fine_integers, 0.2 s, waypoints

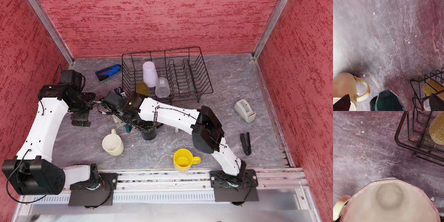R 255 150 145, 42 26 -87, 46 -89 -4, 83. L 248 301 186, 27 -1 -96, 96 -11 26, 93. Camera -159 -29 889, 50 1 -87, -2 -100 -2
25487,15049,14459,-28170,-6665,-7232,8309,24818,30148,18583,21932,19617,2884,9336

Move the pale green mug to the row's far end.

26827,15573,10496,-28540,-6369,-7667,6634,24816,30124,18592,21928,19605,2875,9440
